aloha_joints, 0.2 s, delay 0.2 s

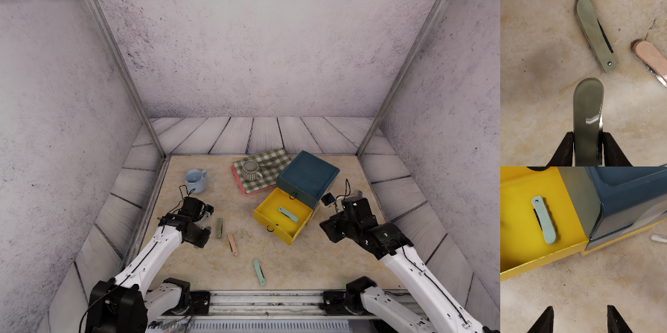R joints 21 48 48 -53 0 -9, 222 -222 197, 57 21 -79, 46 -88 9, 47. L joints -13 64 41 -53 3 12, 209 250 95, 24 -11 -97, -42 -91 0, 23. Camera -129 57 903, 66 0 -75, 0 -100 0
[-0.224, 1.115, 0.718, -0.920, 0.061, 0.210, 0.24, 0.370, 0.834, 0.841, -0.922, -0.002, -0.157, 0.49]

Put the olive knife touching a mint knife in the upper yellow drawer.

[-0.286, 1.219, 0.872, -1.031, 0.126, 0.400, 0.00, 0.370, 0.834, 0.841, -0.922, -0.002, -0.157, 0.50]
